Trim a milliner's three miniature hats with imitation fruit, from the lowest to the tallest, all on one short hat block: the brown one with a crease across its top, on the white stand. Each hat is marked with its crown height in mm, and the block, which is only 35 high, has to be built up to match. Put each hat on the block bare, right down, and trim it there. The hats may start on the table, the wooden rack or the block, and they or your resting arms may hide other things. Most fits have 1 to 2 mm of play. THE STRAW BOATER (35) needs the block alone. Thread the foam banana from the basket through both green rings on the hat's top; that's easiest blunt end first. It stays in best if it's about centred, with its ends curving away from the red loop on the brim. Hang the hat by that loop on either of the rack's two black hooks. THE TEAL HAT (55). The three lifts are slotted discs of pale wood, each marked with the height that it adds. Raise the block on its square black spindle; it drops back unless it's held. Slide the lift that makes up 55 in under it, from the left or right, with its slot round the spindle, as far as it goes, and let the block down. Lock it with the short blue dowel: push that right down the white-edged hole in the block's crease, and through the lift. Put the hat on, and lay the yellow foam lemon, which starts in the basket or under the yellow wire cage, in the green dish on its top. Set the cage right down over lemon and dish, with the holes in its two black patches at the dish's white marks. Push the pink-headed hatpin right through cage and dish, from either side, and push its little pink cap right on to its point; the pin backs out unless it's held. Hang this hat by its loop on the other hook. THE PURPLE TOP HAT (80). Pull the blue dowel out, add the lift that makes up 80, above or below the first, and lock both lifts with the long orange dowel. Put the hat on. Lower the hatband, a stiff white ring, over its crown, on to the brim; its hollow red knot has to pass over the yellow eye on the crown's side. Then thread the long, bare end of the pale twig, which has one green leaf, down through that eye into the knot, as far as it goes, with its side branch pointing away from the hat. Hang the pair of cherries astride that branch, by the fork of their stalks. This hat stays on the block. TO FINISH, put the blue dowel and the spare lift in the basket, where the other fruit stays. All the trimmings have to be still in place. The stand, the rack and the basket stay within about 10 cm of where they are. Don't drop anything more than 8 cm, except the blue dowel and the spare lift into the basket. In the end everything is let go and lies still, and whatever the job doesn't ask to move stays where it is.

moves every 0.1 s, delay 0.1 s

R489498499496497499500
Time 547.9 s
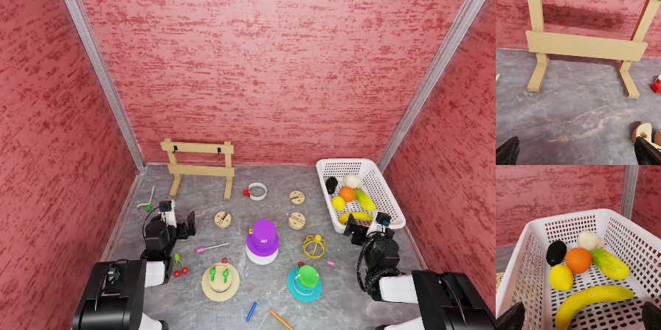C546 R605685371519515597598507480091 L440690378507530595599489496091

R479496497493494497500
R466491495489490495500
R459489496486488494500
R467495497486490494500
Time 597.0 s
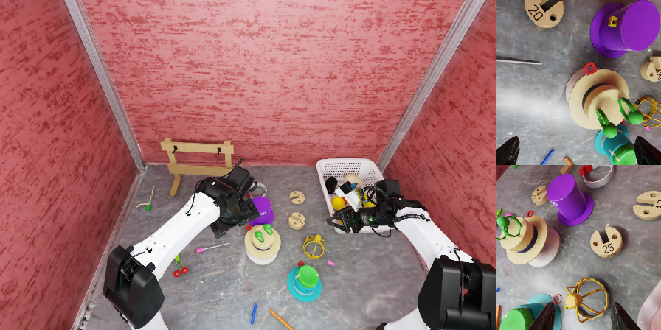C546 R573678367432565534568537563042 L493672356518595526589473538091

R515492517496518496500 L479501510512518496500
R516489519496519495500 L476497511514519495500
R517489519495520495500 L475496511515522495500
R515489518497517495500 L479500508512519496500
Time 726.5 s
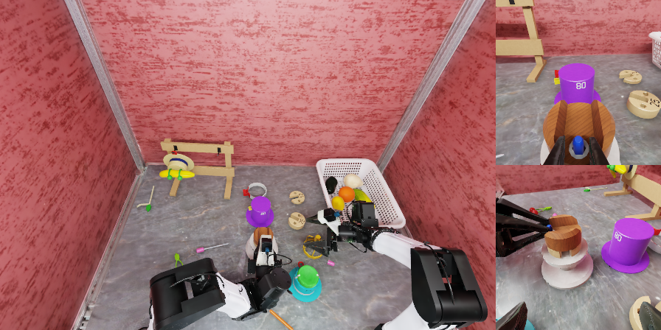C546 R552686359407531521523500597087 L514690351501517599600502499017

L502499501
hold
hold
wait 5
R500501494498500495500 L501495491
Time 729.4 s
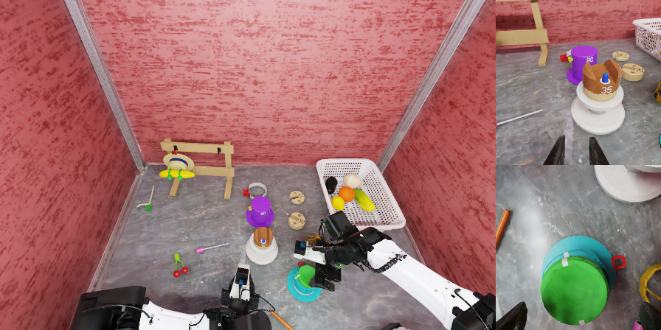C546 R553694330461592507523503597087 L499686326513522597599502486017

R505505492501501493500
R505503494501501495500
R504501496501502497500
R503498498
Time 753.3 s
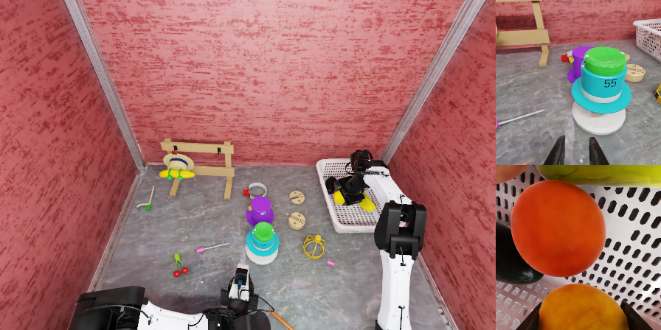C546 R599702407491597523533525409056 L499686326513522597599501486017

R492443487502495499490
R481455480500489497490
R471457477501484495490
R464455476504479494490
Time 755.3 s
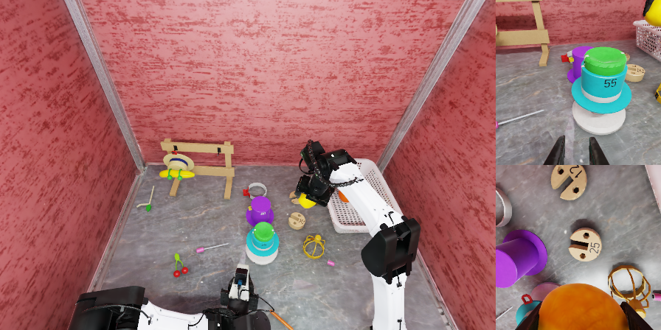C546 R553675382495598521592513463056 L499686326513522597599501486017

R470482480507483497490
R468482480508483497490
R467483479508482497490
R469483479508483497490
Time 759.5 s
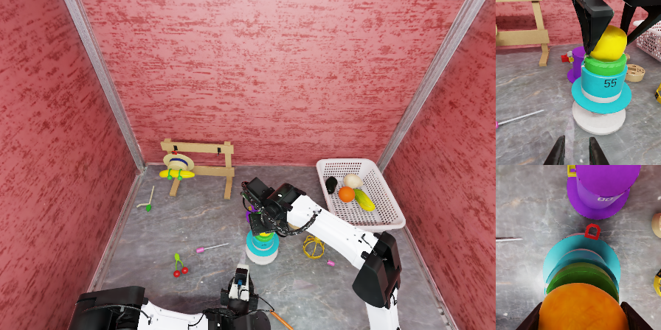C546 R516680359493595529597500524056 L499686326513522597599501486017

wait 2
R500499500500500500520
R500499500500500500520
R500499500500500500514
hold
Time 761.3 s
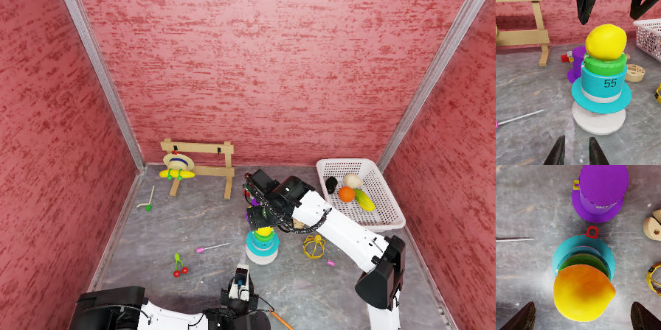C546 R516668358489594532597503524074 L499686326513522597599501486017

R534494491500502498500
R542501493500502498500
R542505497500502498500
R539510503502503499500
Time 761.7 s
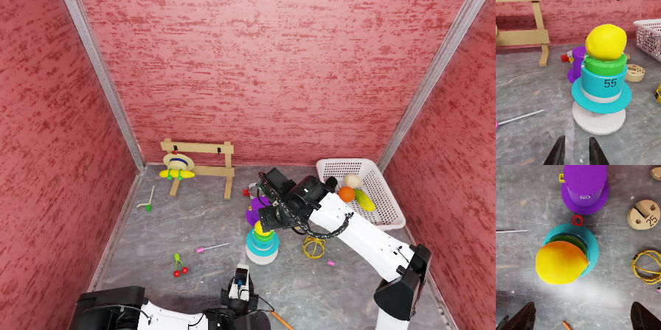C546 R526663354490594533597502522074 L499686326513522597599501486017

R535516504504502500500
R537523504505503500500
R525517507505502500500
R522517510507503501471
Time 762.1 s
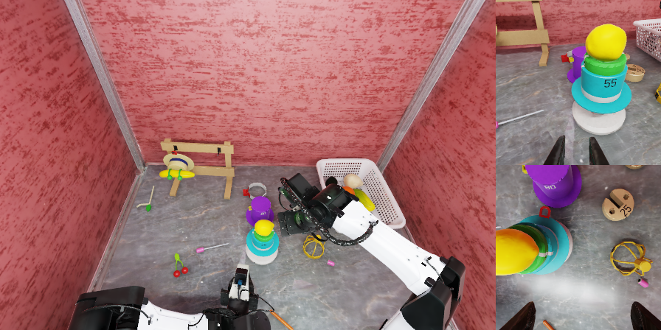C546 R540667352493594535598501518074 L499686326513522597599501486017

R522522511508503501471
R532531508507505500483
R523522509506503500500
R520519511508503501500
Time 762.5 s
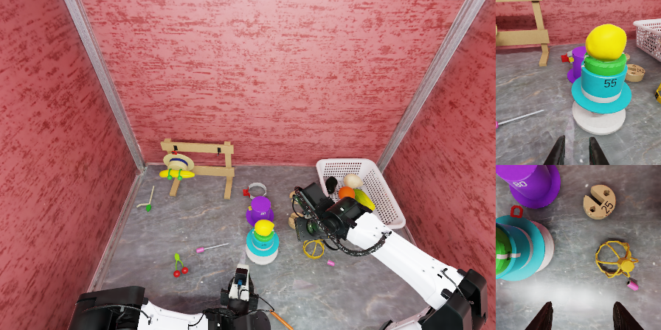C546 R549673352495592539599500514045 L499686326513522597599501486017

R519520511508503501500
R524526508507504501500
R521522509507504501500
R513515510506502501500
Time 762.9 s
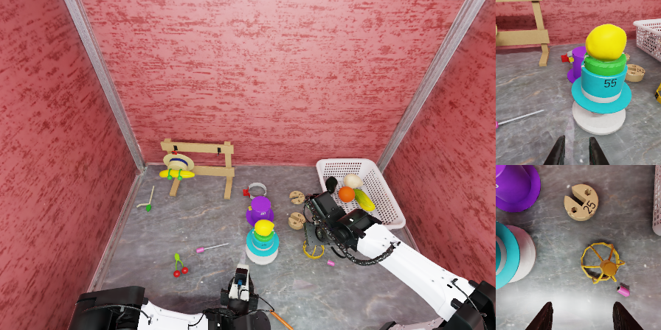C546 R557679352496589544600500509045 L499686326513522597599501486017

R509512509505501501500
R509512508505501500500
R510514505504501500500
R510514504503501499500
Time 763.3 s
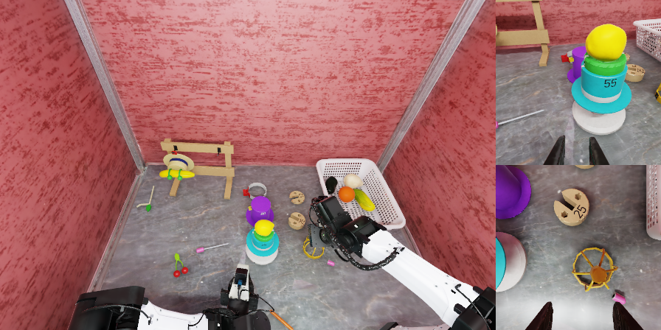C546 R560682354496587549600501507045 L499686326513522597599501486017

R509512505503501500500
R508512505
R509512504502502500500
R508512504
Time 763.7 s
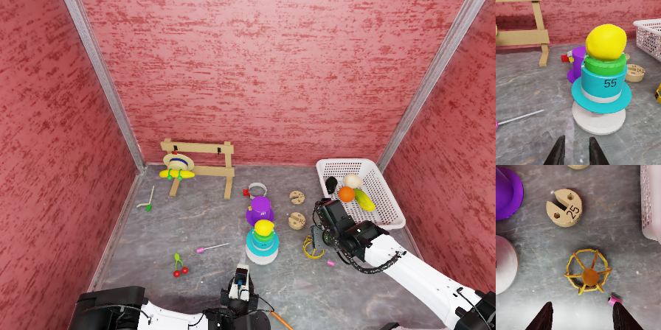C546 R563684354496586551600501506045 L499686326513522597599501486017

R505510503
R504508503
R502507502
R502508502
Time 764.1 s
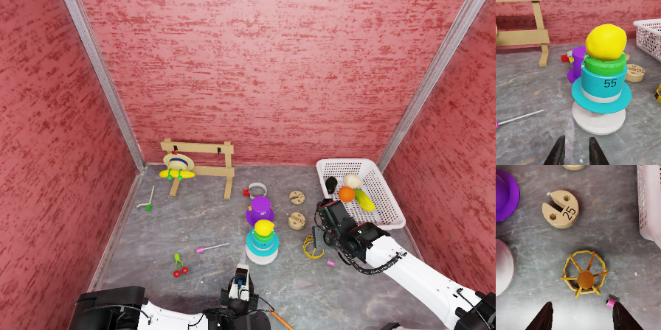C546 R564685354497586551600501505045 L499686326513522597599501486017

R502508501
R503508501
R503507501
R501504501
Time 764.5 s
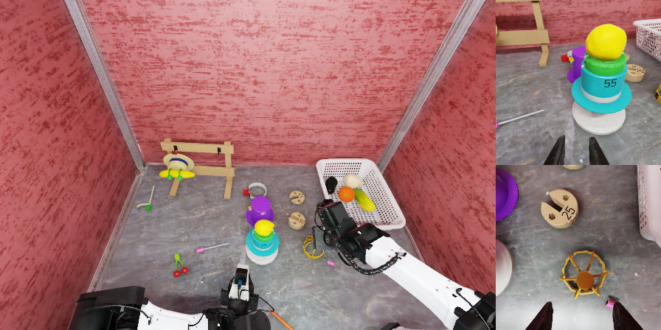C546 R564686354497586552600501505045 L499686326513522597599501486017

R500502501
R499502500
R500502500
R500502499
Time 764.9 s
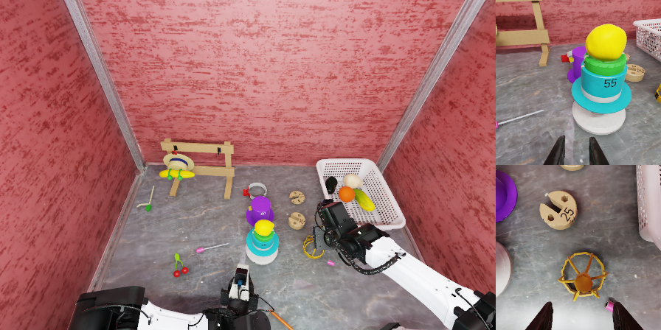C546 R564686355497585552600501505045 L499686326513522597599501486017

R500502499
R500502499
R500502500
R500502500
R500502499
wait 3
R500510503
R501517506500501499500
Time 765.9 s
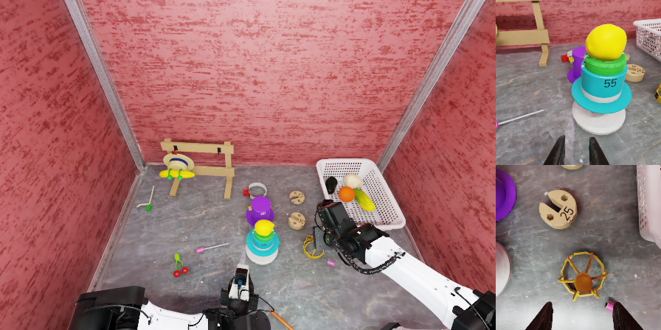C546 R564687355497585552600501505045 L499686326513522597599501486017

R501517507
R500514509
R499508511503500501500
R499508511503500501500
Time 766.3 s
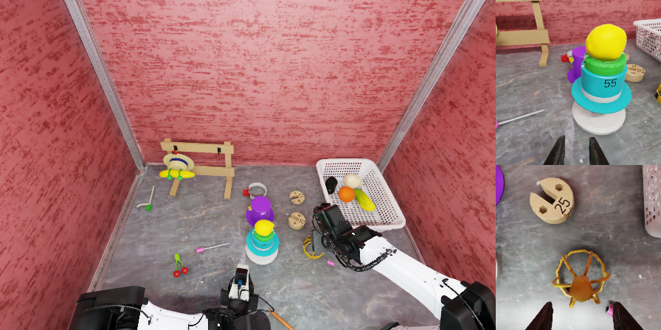C546 R565693355499587550600499504045 L499686326513522597599501486017

R499507510
R498506508
R498505508
R498506507
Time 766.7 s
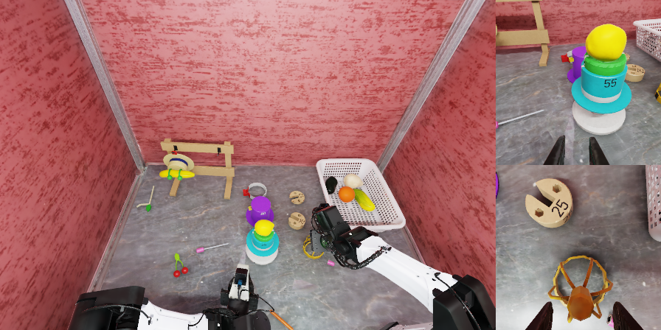C546 R565696357499586550600499504045 L499686326513522597599501486017

R499506507
R499505506
R499502505
R498500504
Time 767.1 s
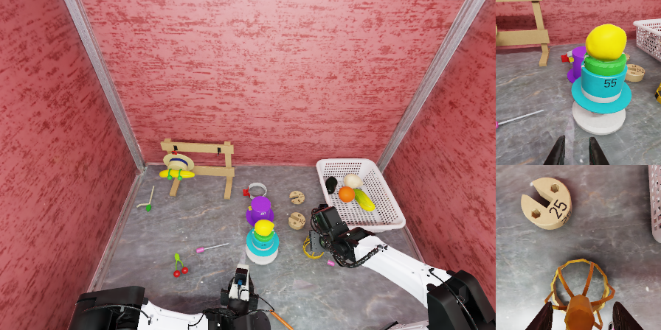C546 R565699358499586551600499504045 L499686326513522597599501486017

R498499503
R498499502
R498500501
R499500501
hold
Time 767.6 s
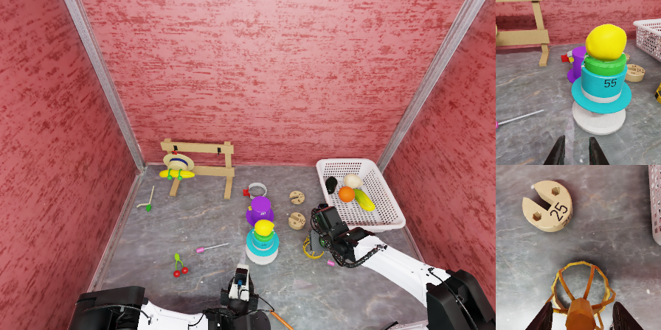C546 R565698359499586552600499504045 L499686326513522597599501486017

hold
hold
R499500500500500500463
R500500500500500500463
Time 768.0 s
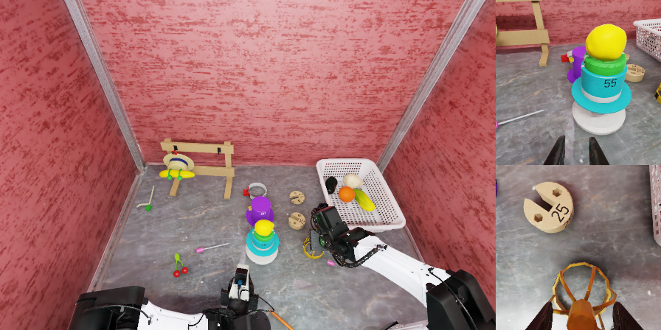C546 R565698359498586552600500504036 L499686326513522597599501486017

R500500500500500500481
R500500500500500500490
R500500500500500500490
R500500500500500500490
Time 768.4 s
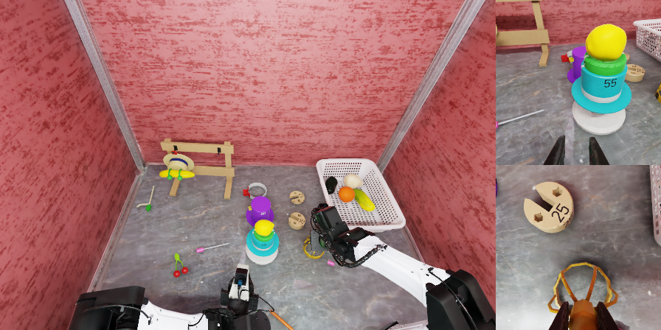C546 R564698359498586552600500504019 L499686326513522597599501486017

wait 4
R499486500
R497473500
R486455504500497500490
R474439508502494501490
R464433509502491501490
R459439505499488500490
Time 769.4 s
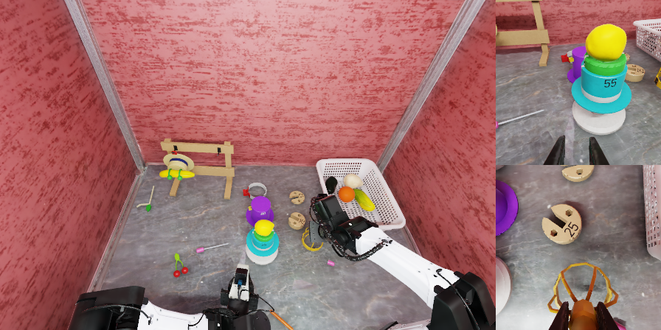C546 R560685363496584554600501507019 L499686326513522597599501486017

R459447501496488498490
R460450500495488497490
R460448498495487497490
R461447498496487497490
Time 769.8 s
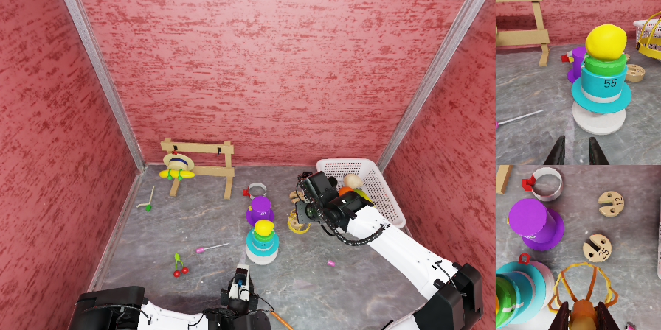C546 R543663369487583554598502520020 L499686326513522597599501486017

R460449495495487497490
R458453491495487497490
R460471480495490496490
R463488470494492496490
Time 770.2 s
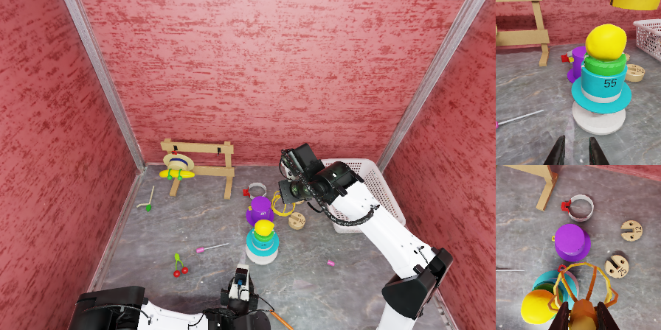C546 R530647372480582554595503531020 L499686326513522597599501486017

R470500466493495495490
R477505471496498496490
R484507477498502497490
R491508481499503498490
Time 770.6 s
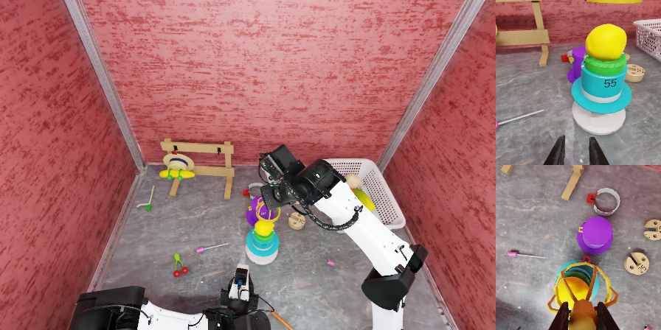C546 R518647364478585547592502539020 L499686326513522597599501486017

R496507487500503499490
R499506493502503500490
R500500496503503502490
R499490496505503504490
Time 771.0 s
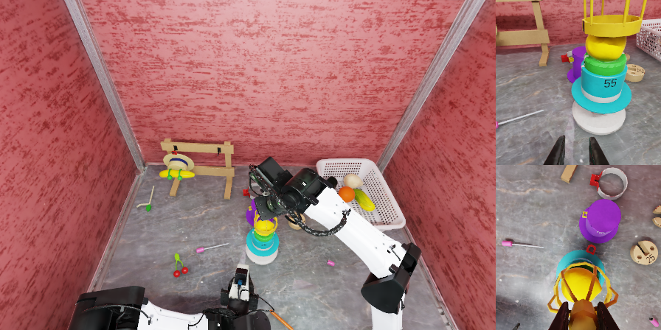C546 R516655360483589543592499539020 L499686326513522597599501486017

R498486497506502505490
R499487497506502504490
R500490497505501503490
R499492497505501503490
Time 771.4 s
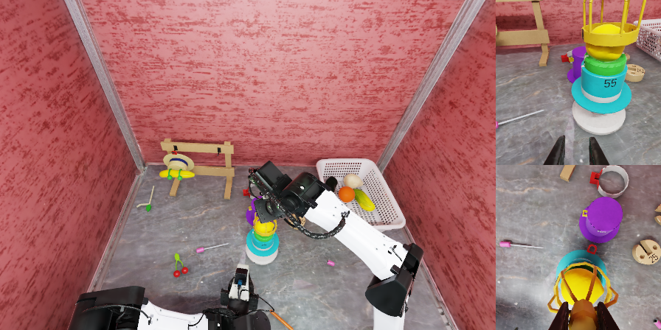C546 R516657360482588544593500538020 L499686326513522597599501486017

R500491497505501503490
R500487497505501503490
R499482498505501504490
R499481498505501504490
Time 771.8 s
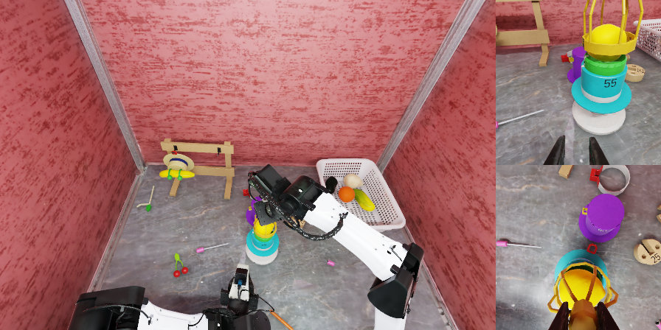C546 R516660360482588544593499538020 L499686326513522597599501486017

R500482497505501503490
R501482496504501503490
R501484497504501503490
R501490498502501502490
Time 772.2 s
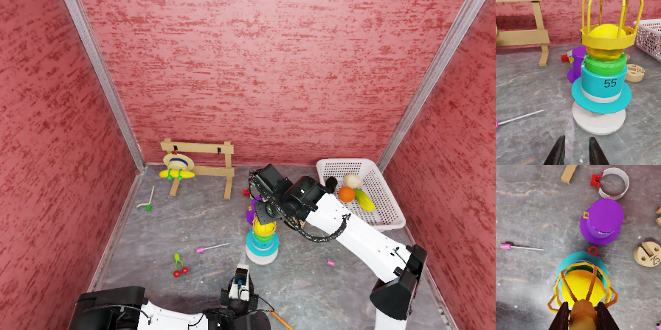C546 R515657360481586546593500538020 L499686326513522597599501486017

R500496500
hold
R499502501
R499502501
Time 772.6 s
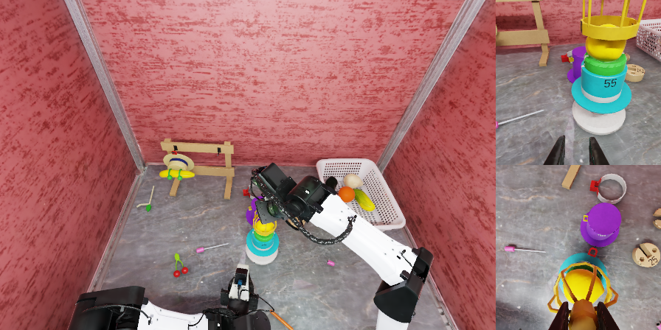C546 R516654359480585548593501537020 L499686326513522597599501486017

R499502501
R499502501
R499502500
R499503500
R500504500
R500505500
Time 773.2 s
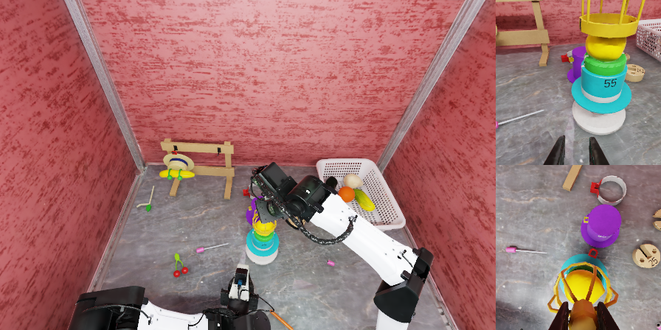C546 R516654359479585548593501537020 L499686326513522597599501486017

R500505500
R500504500
R500503500
hold
hold
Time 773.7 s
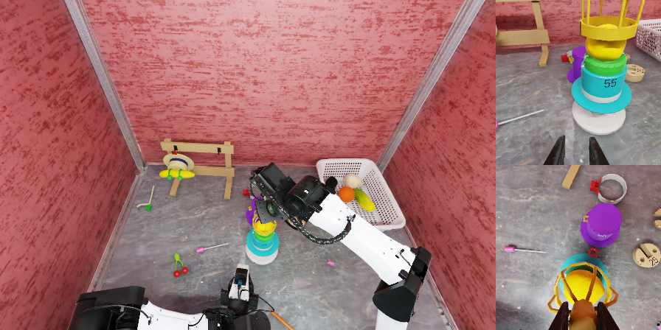C546 R515655360480585548593501537020 L499686326513522597599501486017

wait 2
R500503499
R501505498500501499490
R501508498
R501509498
R500508500
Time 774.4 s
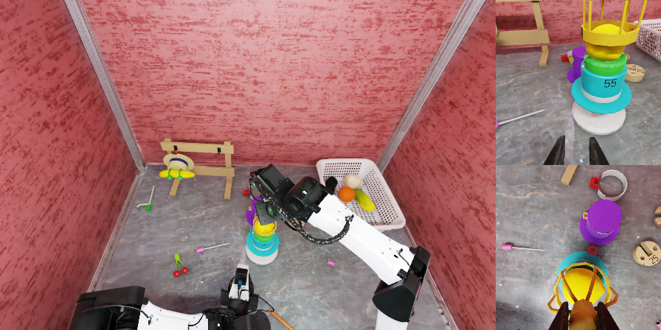C546 R516657359481586547593500537020 L499686326513522597599501486017

R500505501503501501490
R500503501503501502490
R500501501504501502490
R500497501504501503490
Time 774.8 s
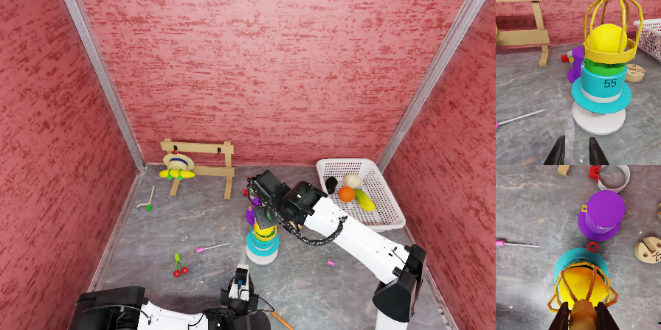C546 R516662359483588545593498537020 L499686326513522597599501486017

R500496501504501504490
R501495500503501503490
R502492499503501503490
R502489499503501503490
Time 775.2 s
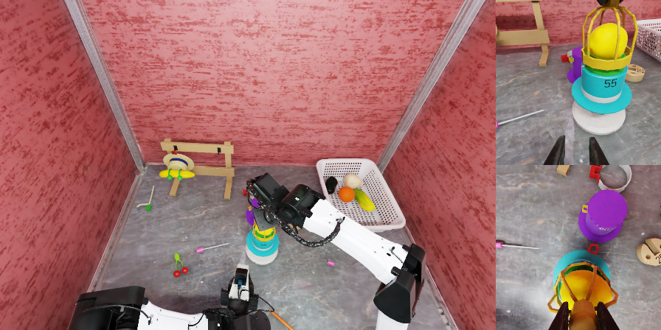C546 R515665359483587546593498537020 L499686326513522597599501486017

R502489499503501503490
R502489499503501503490
R502489499503501503490
R502489499503501503490
R501492500
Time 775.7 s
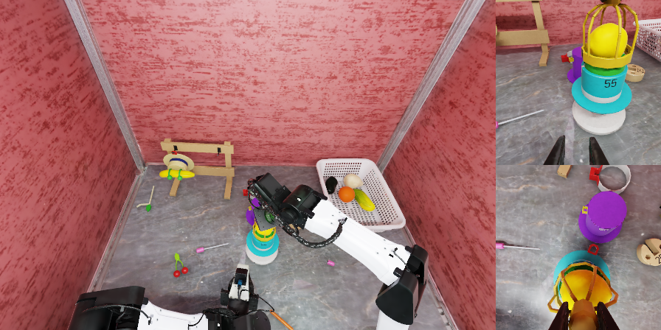C546 R516663359482586547593499536020 L499686326513522597599501486017

R500497500
hold
R500503500
R500502500
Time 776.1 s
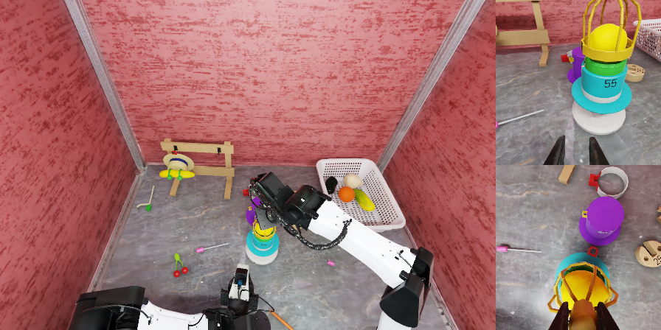C546 R516661359481585549593500536020 L499686326513522597599501486017

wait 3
R500503500
R500505500
R500506500
R500505500
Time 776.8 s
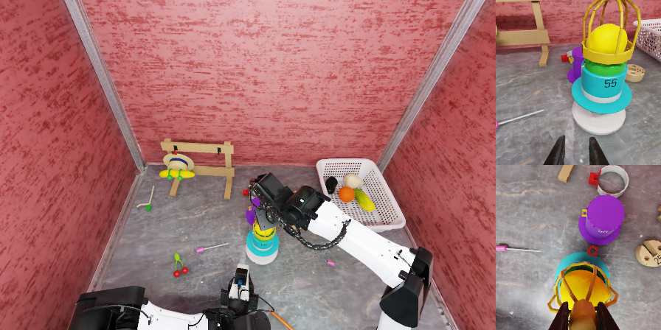C546 R516663359481585548593500536020 L499686326513522597599501486017

R499504501
R499503501
R499503500
R499503500
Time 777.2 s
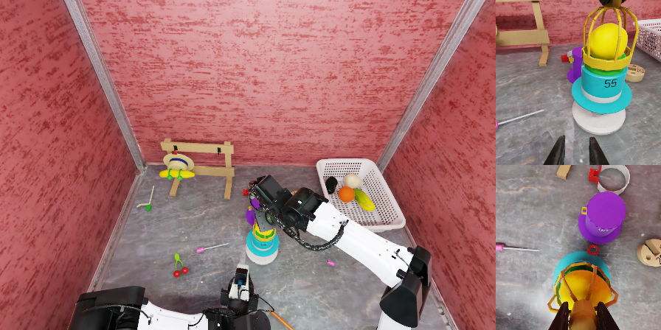C546 R516665359482586548593500536020 L499686326513522597599501486017

R500503500
R499502500
R500501500
R500500500
